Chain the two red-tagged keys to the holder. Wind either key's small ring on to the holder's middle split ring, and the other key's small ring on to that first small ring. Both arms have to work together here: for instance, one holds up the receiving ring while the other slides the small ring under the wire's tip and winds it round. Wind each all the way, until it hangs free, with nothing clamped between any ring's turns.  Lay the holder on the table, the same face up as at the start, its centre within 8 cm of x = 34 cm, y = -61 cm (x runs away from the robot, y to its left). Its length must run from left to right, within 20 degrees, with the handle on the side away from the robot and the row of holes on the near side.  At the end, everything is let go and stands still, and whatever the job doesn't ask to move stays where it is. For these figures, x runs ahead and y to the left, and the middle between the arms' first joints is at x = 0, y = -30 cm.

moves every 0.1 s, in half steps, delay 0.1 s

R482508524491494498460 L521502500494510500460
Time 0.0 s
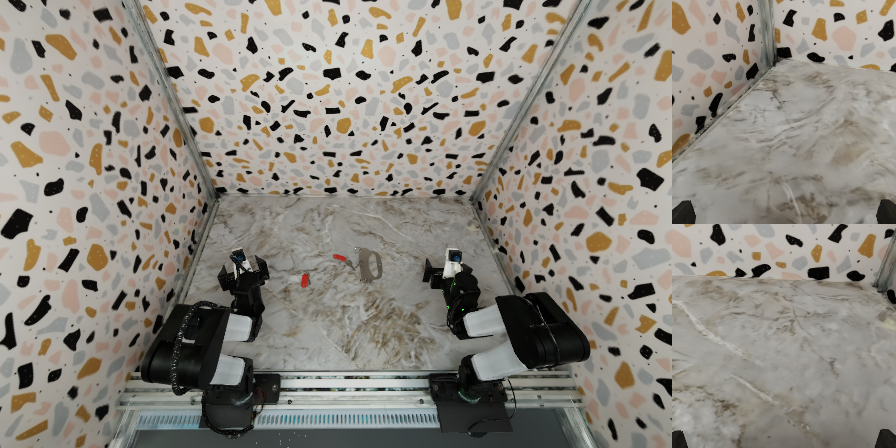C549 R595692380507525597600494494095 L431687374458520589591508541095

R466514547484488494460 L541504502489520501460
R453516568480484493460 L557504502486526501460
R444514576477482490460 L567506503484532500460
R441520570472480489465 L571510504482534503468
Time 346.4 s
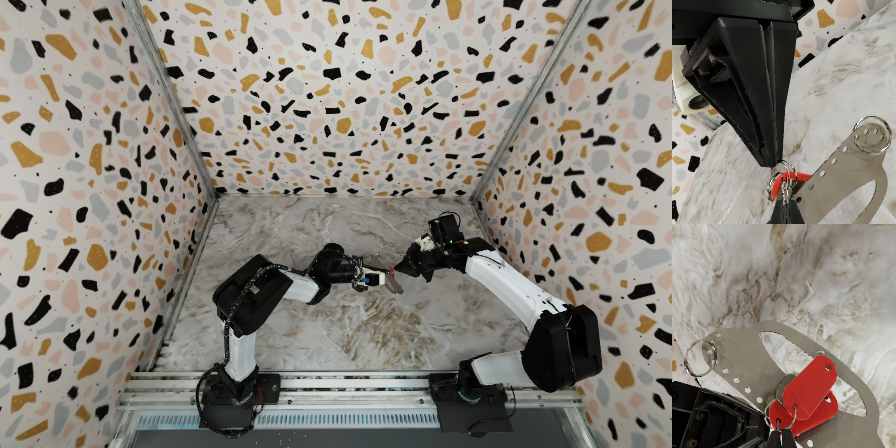C549 R552678364439576523565565460002 L544681362597517516501565424002

R496502496472474513499
R497502492472472513499 L502498494
R498502487471470515499 L502498491
R498502485471470515499 L504498490500506500499
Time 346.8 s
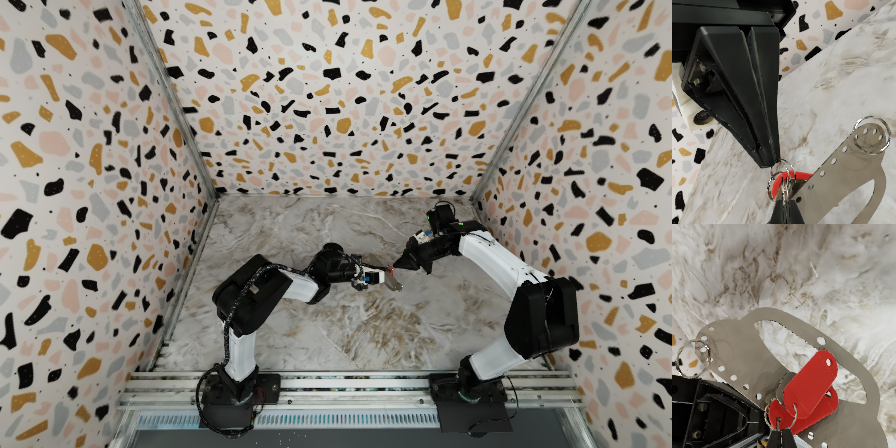C549 R551678367432573503566563459002 L543681364597517519503565424002

R498502485470470516499 L505498488500506500499
R498502485470470516499 L505498488500506500499
R498502485468470518499 L504496490500506500499
R498500485480480514500 L504494490501506499499
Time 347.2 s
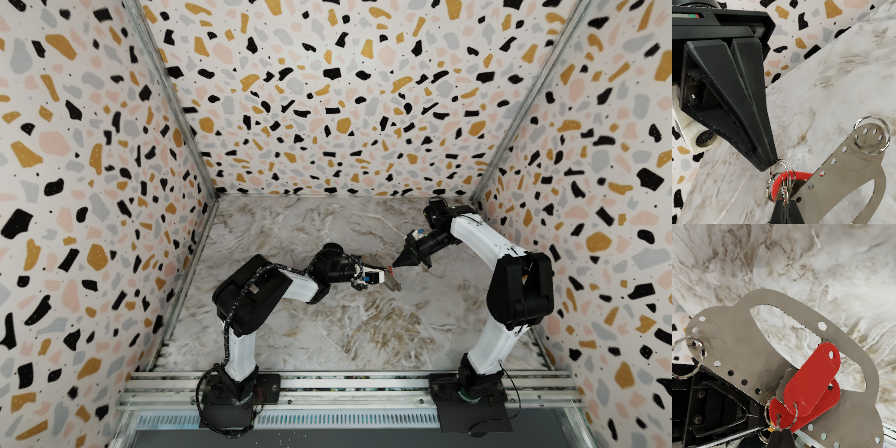C549 R551679367429568485567561459001 L543681364597518519503565424002

R499498483488488511500 L504492490501506499499
R500494484495496506500 L505490491503506497499
R501494487493498505500 L504490493503506497499
R498496490493500505500 L504490496
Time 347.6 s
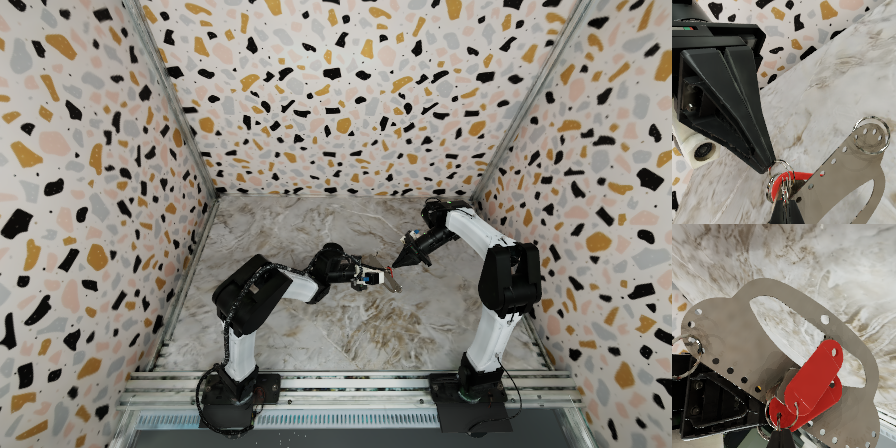C549 R551679366428565477568562461001 L543682363597519517501564423002

R498496493496500504500 L504492498
R498496496 L503492500
R497496497 L501494501
R497498497 L501494501
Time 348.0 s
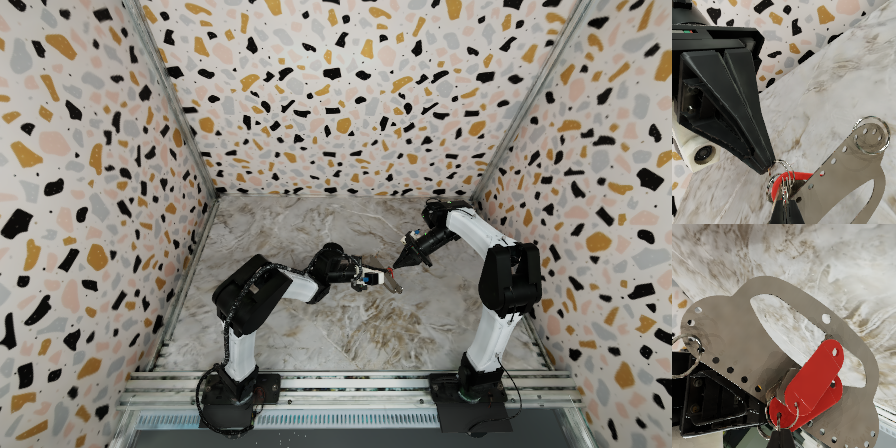C549 R551679366427564476568562461001 L543681362597518516501564423002

R497500497 L501496501
L501496501
R497500497 L501496501
hold
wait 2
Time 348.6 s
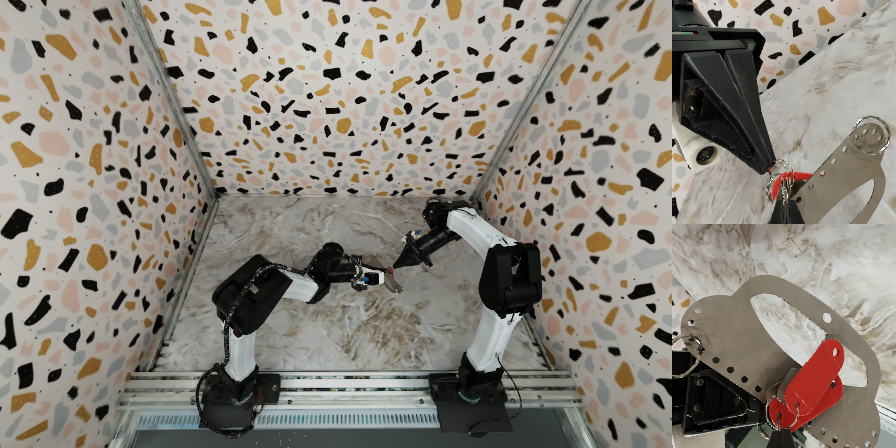C549 R551679366426563476567563460001 L543681362597517516501565424002

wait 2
R501502499
R503502497
R504502498499500499514
R505500497499500499509
R508498499499500499506
R514500499 L491508513496492502499
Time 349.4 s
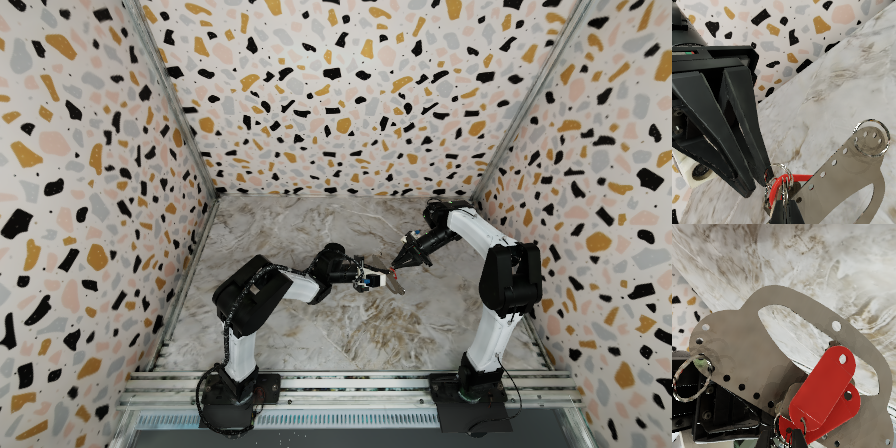C549 R550678366424561476565564459010 L545679360598515512499566425002

R517500496511508488500 L487514521495490503499
R518500495520520483500 L488516519495490503499
R519496493531530480500 L491516516495492503499
R520486496541534475500 L491516516495492503499
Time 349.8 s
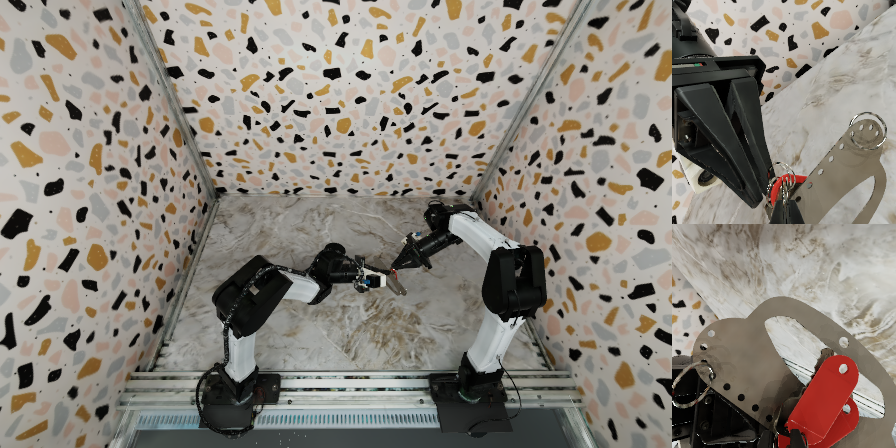C549 R551678365424562482563565458010 L545678360598515511498566425002

R517488507542538473500 L492514515495492503500
R514496515544540472500 L494514510495494503500
R514502523544542472500 L497514500
R517502529545546470500 L500514497
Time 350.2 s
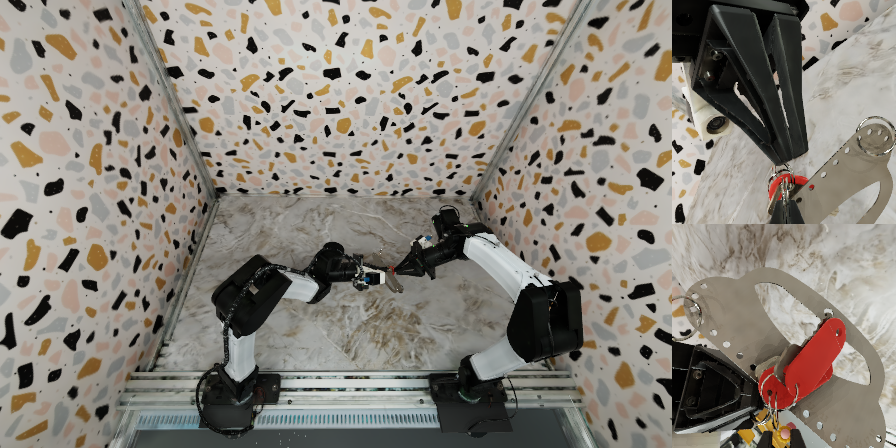C549 R551676359428569505561568460010 L544679362598516516502566425002

R519496533546548472500 L500512494
R521492537551552473500 L500512494
R521490540552554474500 L500512494
R523486544554556475500 L500512494
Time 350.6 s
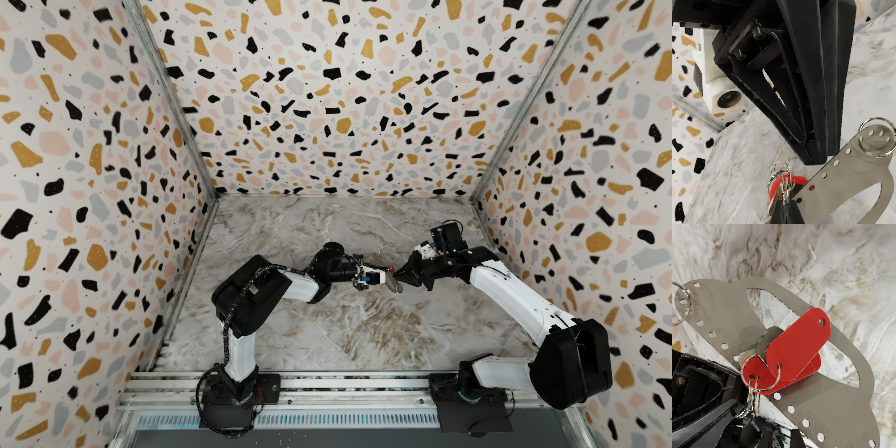C549 R550678356436573524563568461010 L544679362598516516502566425002

R524480548555556477500 L500512494
R526476549557558478500 L500512494
R526472549560560481500 L498510496
R527468551560562484500 L500508497
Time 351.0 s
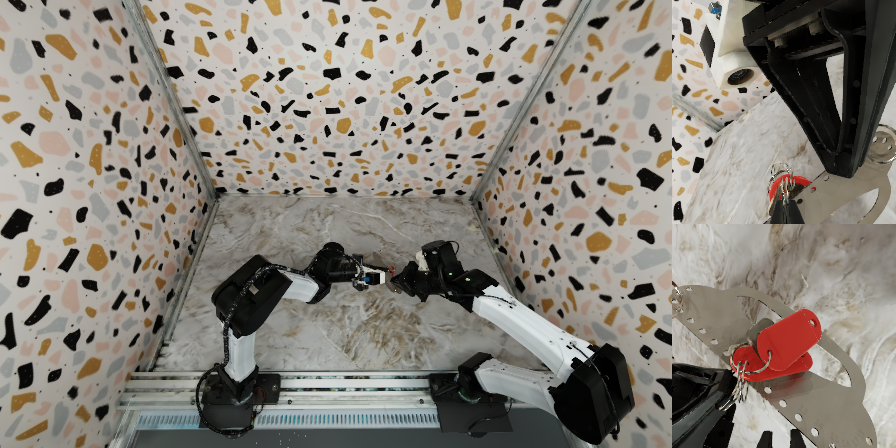C549 R548681354448573545565567465010 L544679362597516516501565424002

R529462552561564485500 L501506499
R532456552564566488500 L501504499
R533452550566566489500
R534450549567568490500
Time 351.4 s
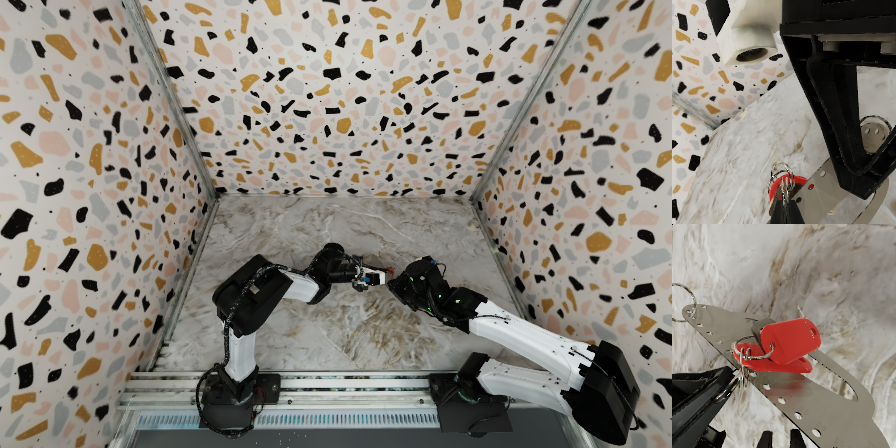C549 R547684353464567564567567468010 L544680362597517516501565424002

R537446549555558495500
R538446547544548502500
R541444541533538505500
R536450535527532505500
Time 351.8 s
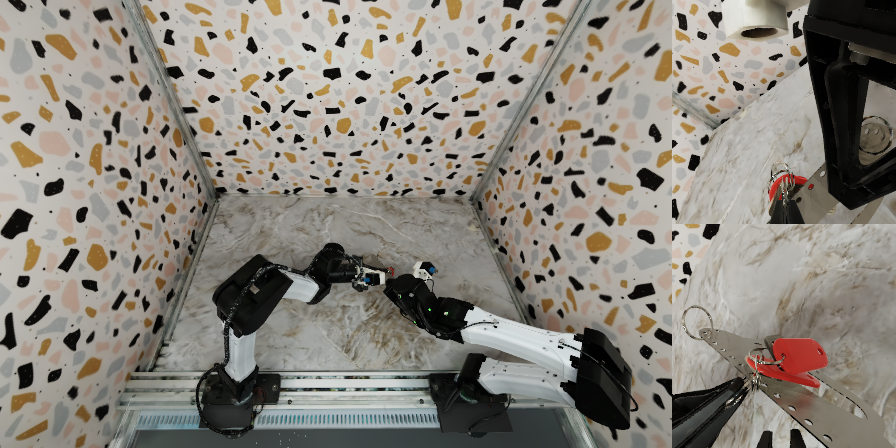C549 R546683356477557579567568470010 L544680362597517516501565424002

R531458528523526504500
R530458527523524504500
R527464524521522503500
R527470518517518502500
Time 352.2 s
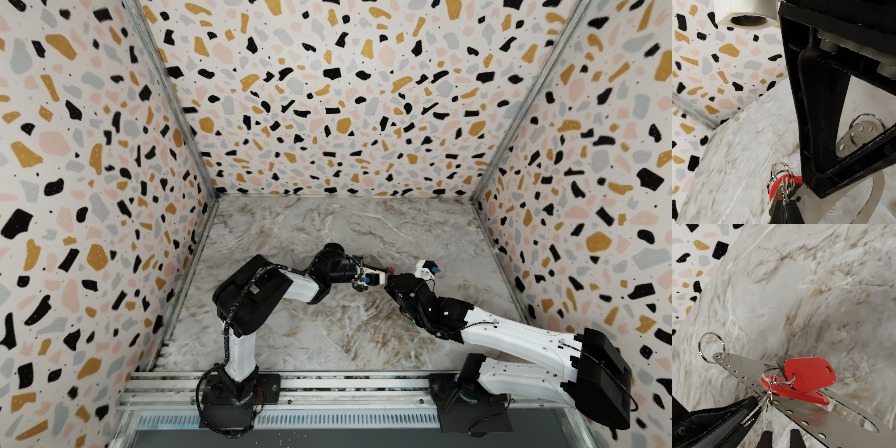C549 R547680358480553582564571470010 L544680362597517515501565424002

R523480513511516499500
R519490509507512498500
R513496503504508496500
R507500501
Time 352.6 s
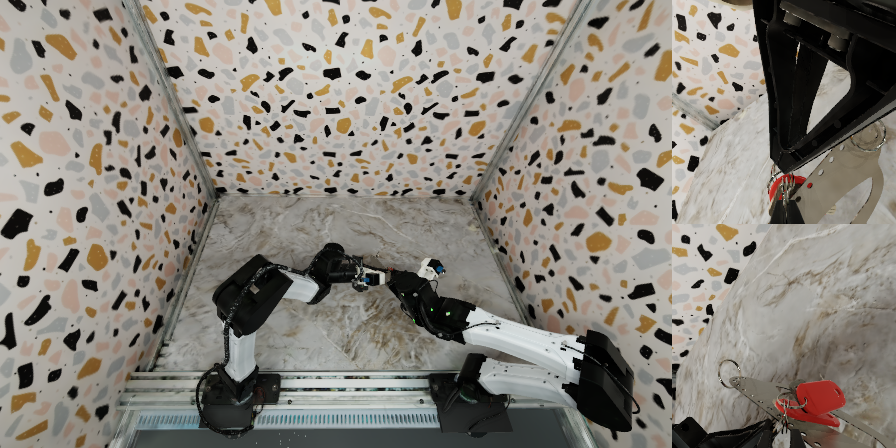C549 R550677360485547587561574470010 L544680362597517515501565424002

hold
R499504499
R497504497
R497504497
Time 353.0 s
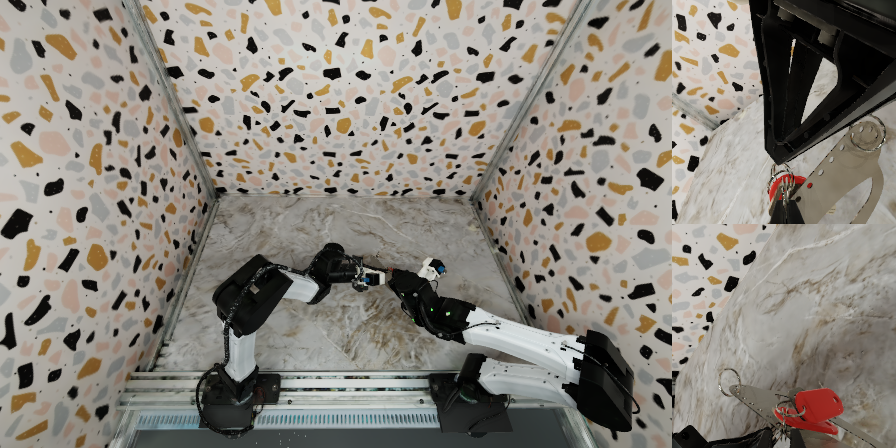C549 R551677360487547588561573470010 L544680362597517515501565424002

R497504497
R499504499
R499504499
R499504499
R499504499
R499504499
R500504500
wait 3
R499502501
R499502507
R498504511
R498504514
R497500513
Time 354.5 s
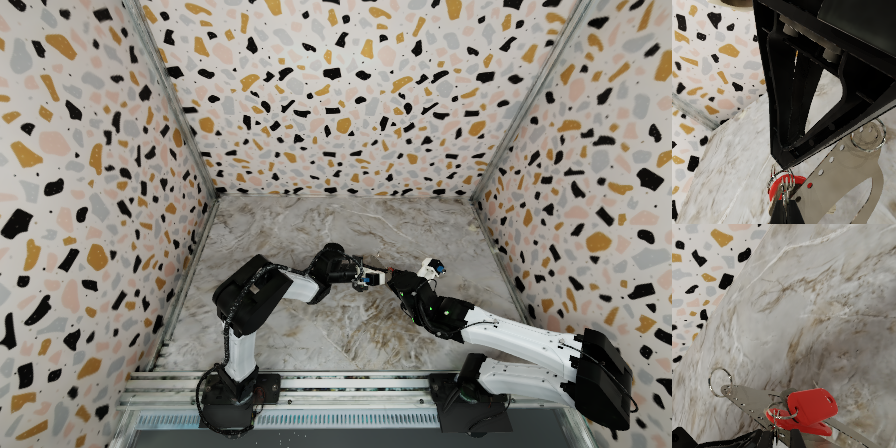C549 R551678360488548587562572469010 L544680362597517515501565424002

R495494509
R495490506503498505500
R496490507503498505500
R498490506503500505500
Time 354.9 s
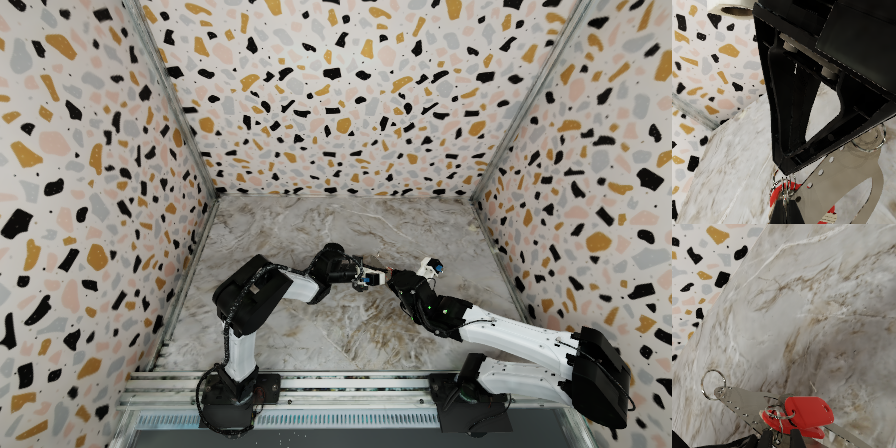C549 R551679361487549586563571469010 L544680362597517515501565424002

R498488506504500504500
R496490504504500504500
R497492503
R499494501
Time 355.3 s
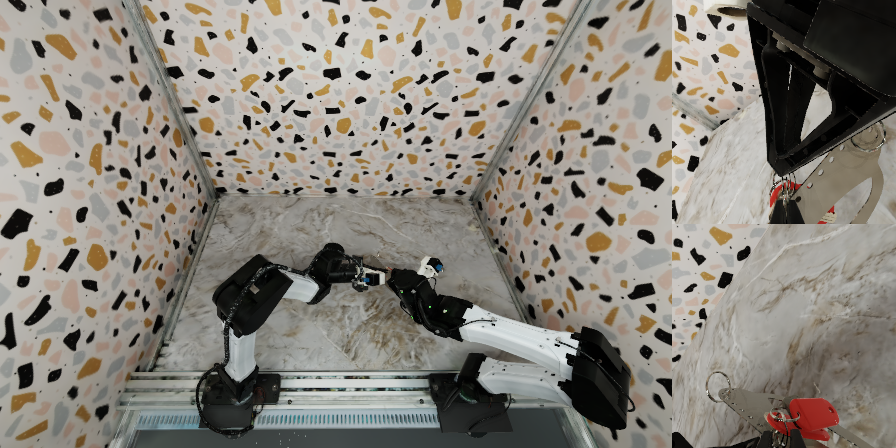C549 R551678361487548587562572469010 L544680362597517515501565424002

hold
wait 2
R503498497
R504496493
R504498490
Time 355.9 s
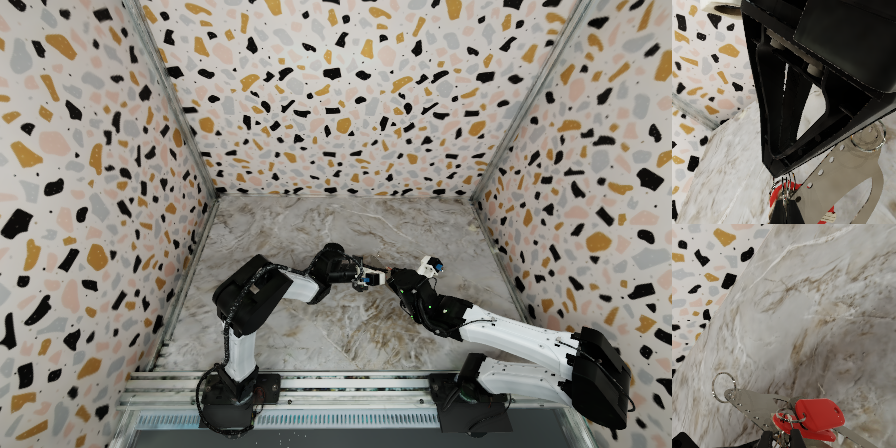C549 R550678362486547587561573470010 L544680362597517515501565424002

R505500488
R508508491
R507510493
R507512493
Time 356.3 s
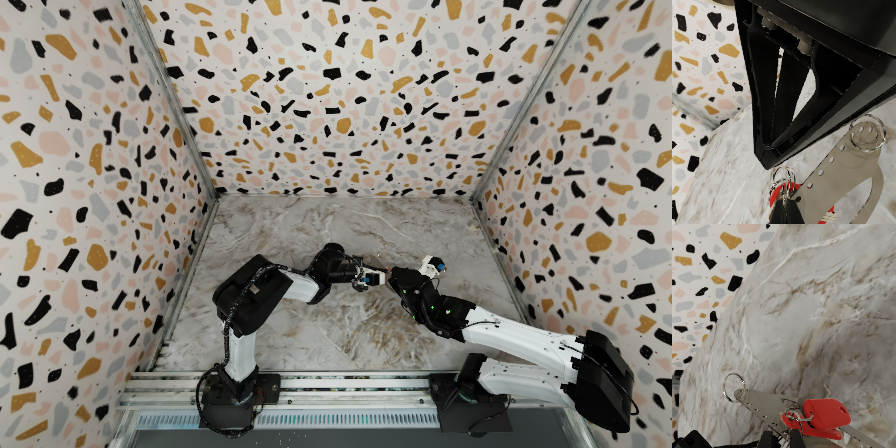C549 R551676361485546588560574471010 L544680362597517515501565424002

R507512493
R507512493
R507510495
R505506497
R504502498
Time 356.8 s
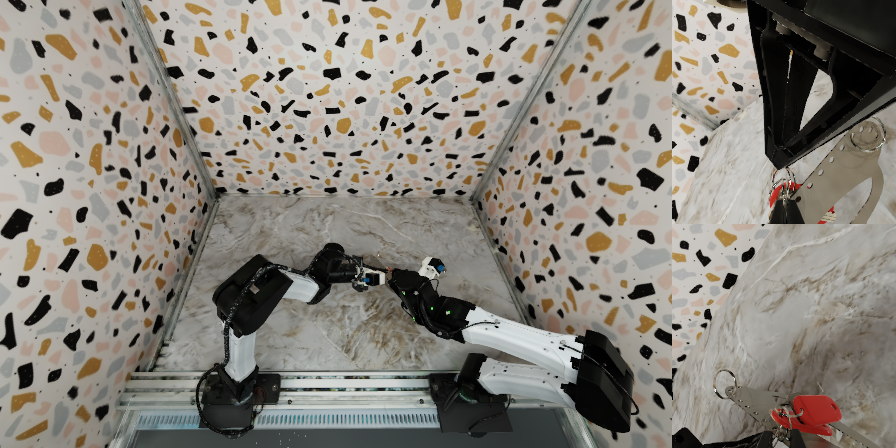C549 R551678361486547587562573470010 L544680362597517515501565424002

hold
hold
hold
hold
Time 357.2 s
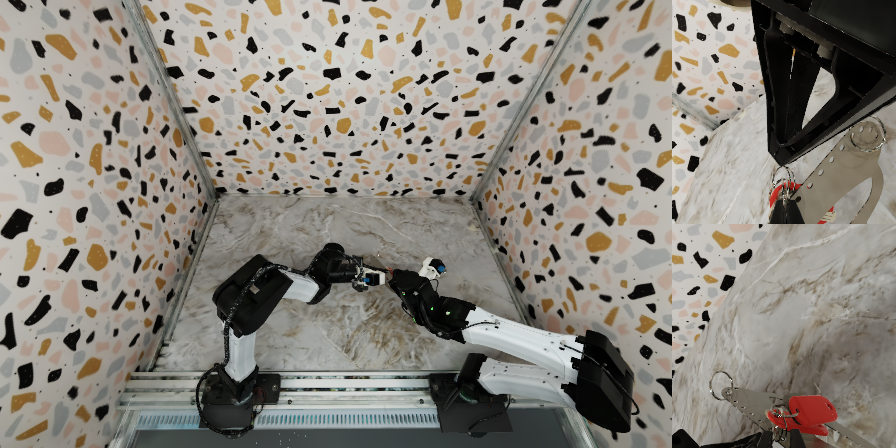C549 R552678360487548587561573469010 L544680362597517515500565424002

hold
R500500500509504511505
R500502500518508519500
R499498501527512530500
R493484507535514536500
R492472512538516542500
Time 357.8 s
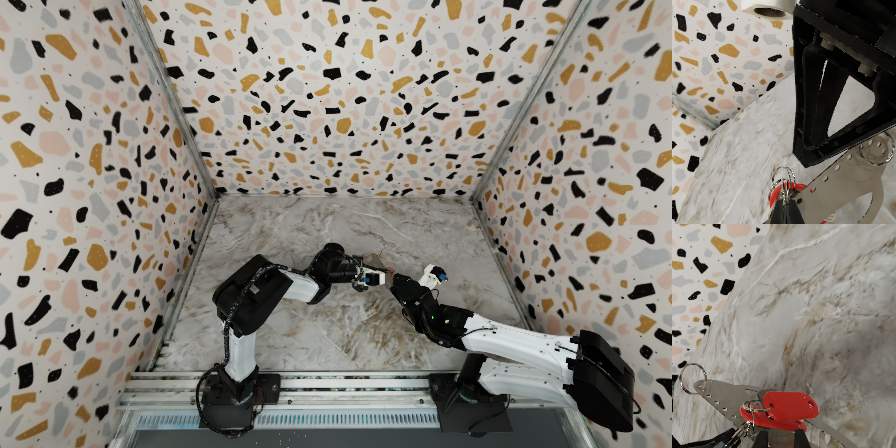C549 R553683359488541590556578473014 L544680362597517515500565424002

R491468513541518544500
R491468513530514535500
R491464513523510526500
R492460512517506520500
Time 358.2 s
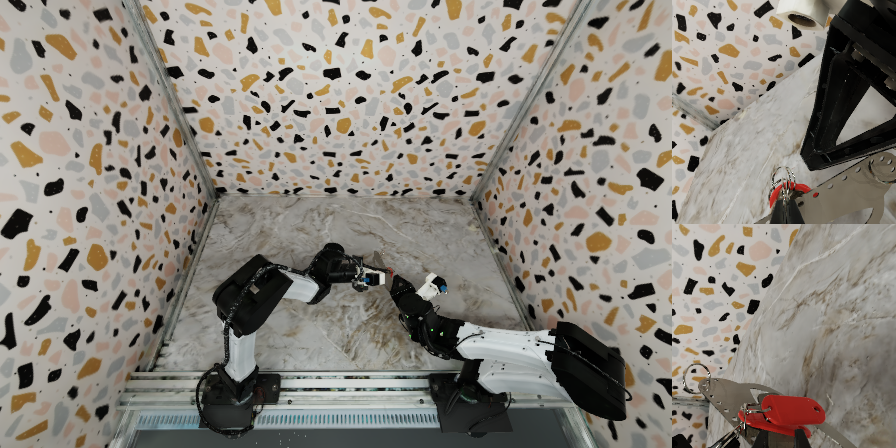C549 R553682359489527596544587480014 L544680362597517515500565424002

R492472509511502515500
R492484506506500508500
R493490505503500505500
R495494503
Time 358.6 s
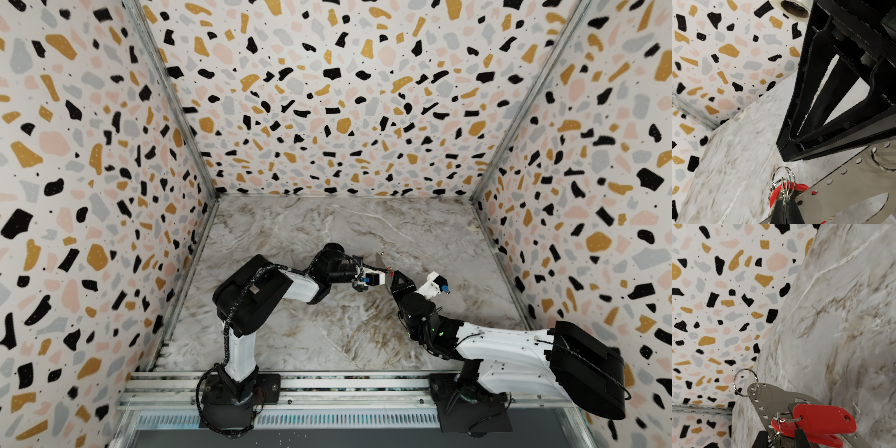C549 R552679360489522597539590484014 L544680362597517515500565424002

R496496502
R496496502
R496496502
R499498501
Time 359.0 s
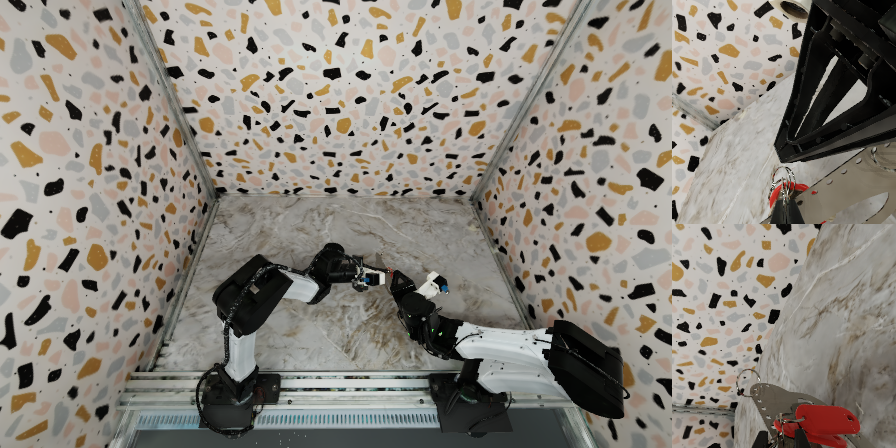C549 R552679360489522597539591484014 L544680362597517515501565424002

R499496501
R499496501
R499496501
R499496501
R499496501
R499496501
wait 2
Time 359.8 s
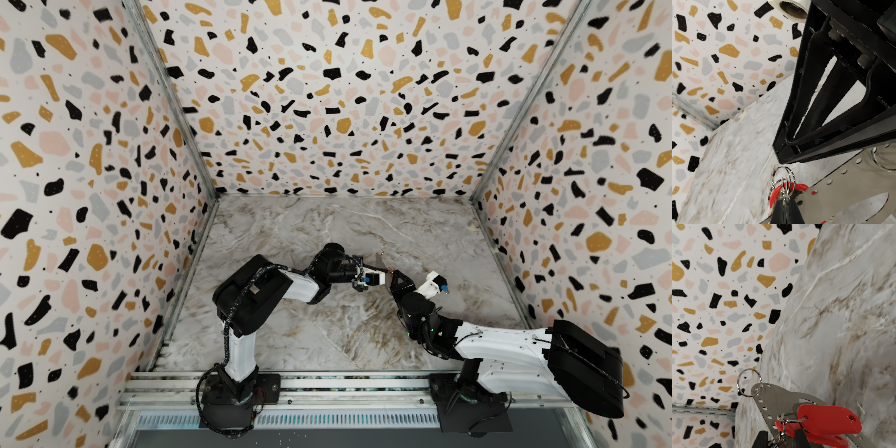C549 R552679360489522597539591484014 L544680362597517515501565424002

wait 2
R500502503
R500504506
R499504507
R499504510
R498504511
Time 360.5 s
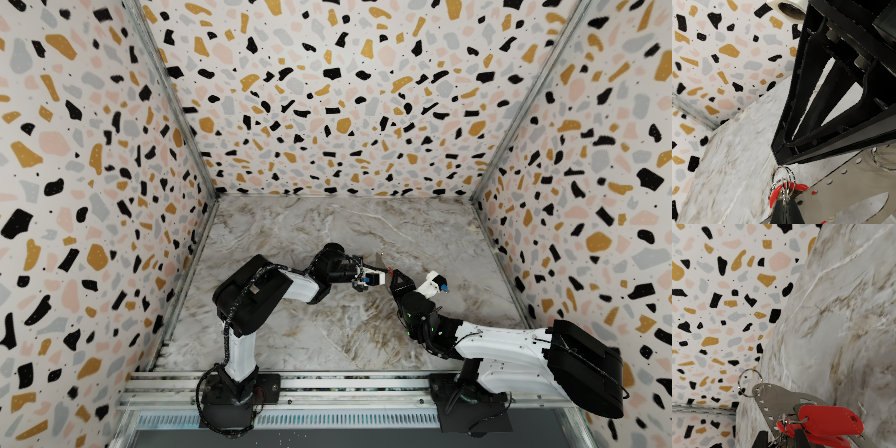C549 R552679361489522597538591484014 L544680362597517515501565424002

R497504513
R496500510
R496500507
R496498504
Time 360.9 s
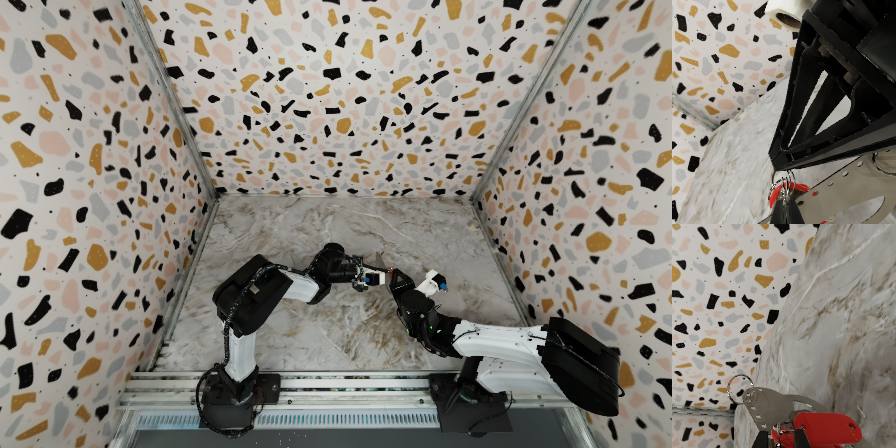C549 R552680362489522597538591483014 L544680362597517515501565424002

R497498503
hold
hold
hold
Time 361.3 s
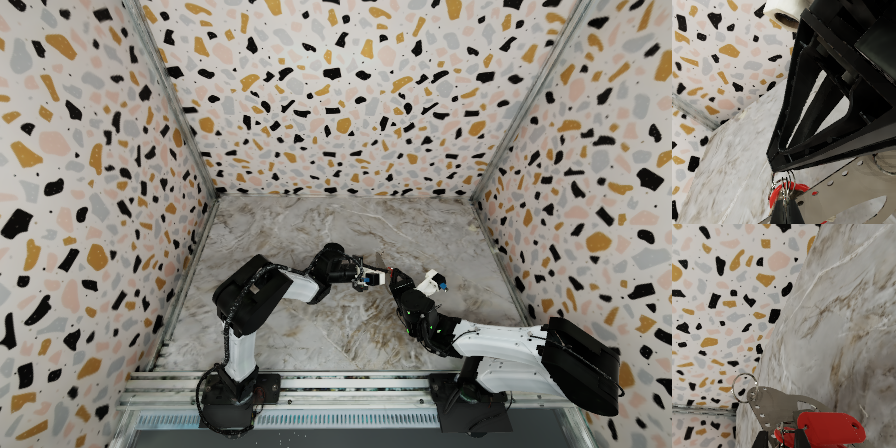C549 R551679362489522597538591484014 L544680362597517515501565424002

hold
hold
hold
hold
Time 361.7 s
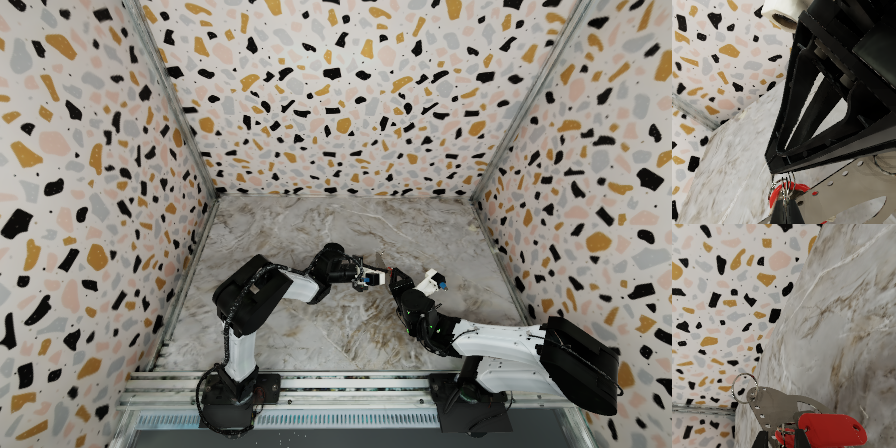C549 R551679362489522597539591484014 L544680362597517515501565424002

hold
hold
R500502503
R499502504
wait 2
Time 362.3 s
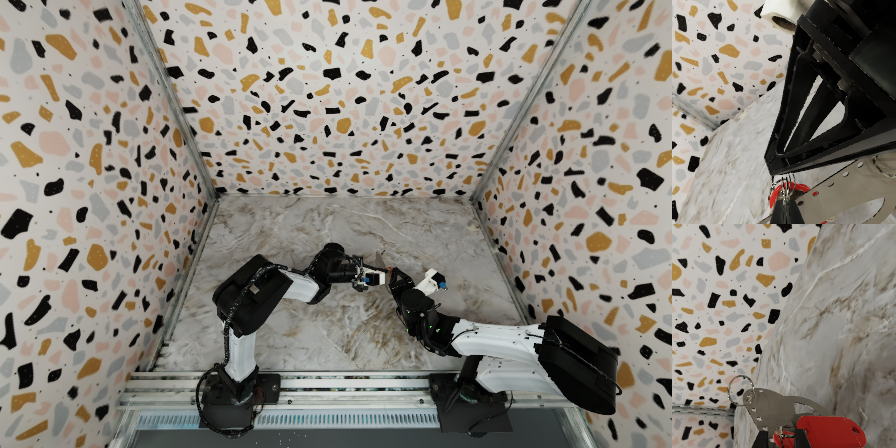C549 R551680363489522597539591484014 L544680362597517515501565424002

hold
hold
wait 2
R500500500500500500486
R500500500500500500486
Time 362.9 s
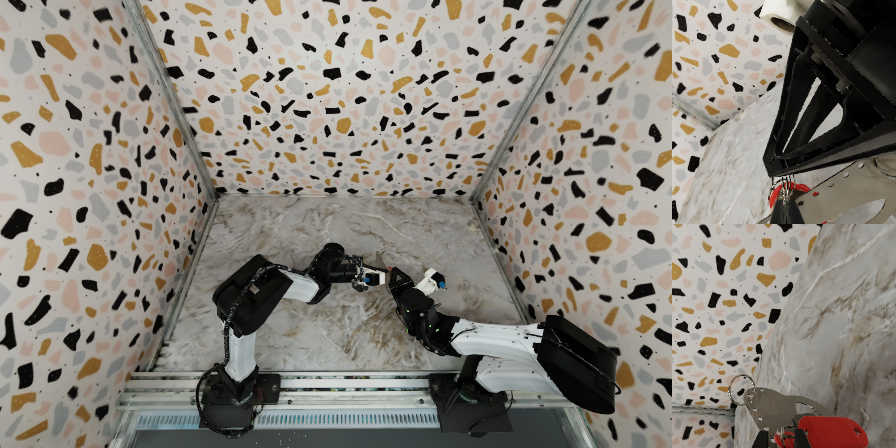C549 R551679363489522597539591484009 L544680362597517515501565424002

hold
hold
hold
hold
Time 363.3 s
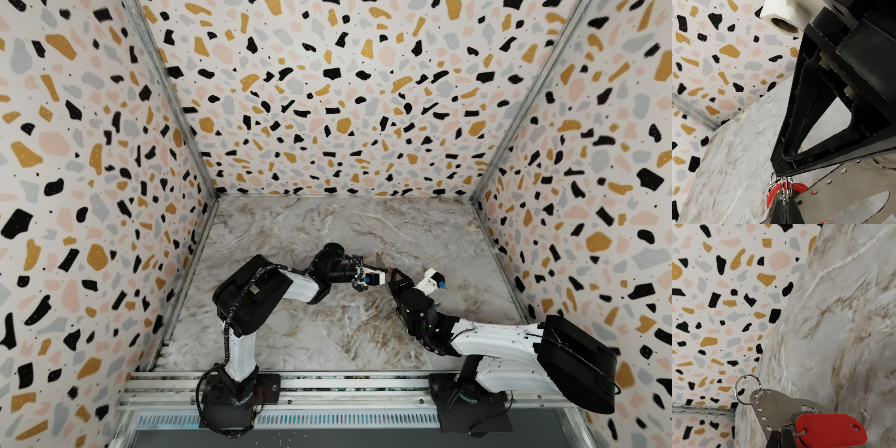C549 R551679363489522597539591484002 L544680362597517515501565424002

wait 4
R500500500496488502499
R500500500490474505499
R501500499486464507499
R500506494485458505499 L498504496
R495516490482454503499 L497514495
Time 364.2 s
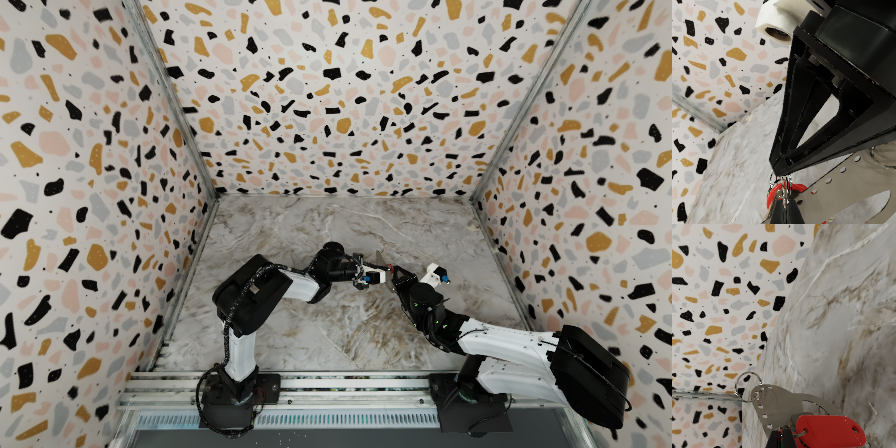C549 R552677364478524594536592485002 L544678363598515516502567425002

R494522489480454501499 L495518493495500506499
R492522488479454503499 L495518493495500506499
R492520488479454503499 L495516493496500504499
R494516489479454503499 L496510496
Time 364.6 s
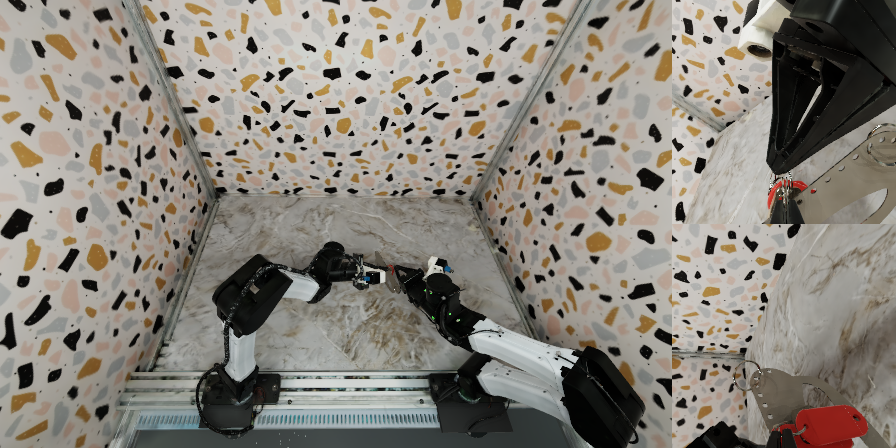C549 R552679365455532583536592484002 L544680363597516516501565424002

R492510491482454503499 L497506497
R494506492483454504499
R493506493483454504499
R494504492487468502499
